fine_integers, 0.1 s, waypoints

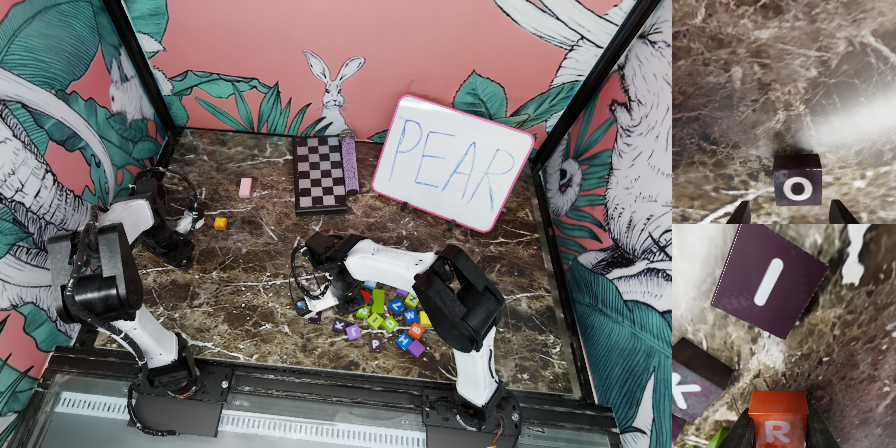R 209 -19 19, 0 1 -100, 88 48 0, 28. L 275 397 43, 7 2 -100, -39 -92 -5, 43. Camera -140 -20 920, 54 4 -84, 10 -100 2
20901,-1870,1904,-16075,-26990,-91,2820,27507,39737,4298,-30391,6282,-1053,4337

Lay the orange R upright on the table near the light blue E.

20905,-1927,1809,-16135,-26947,-288,0,27191,39632,4317,-30286,6330,-1071,4243
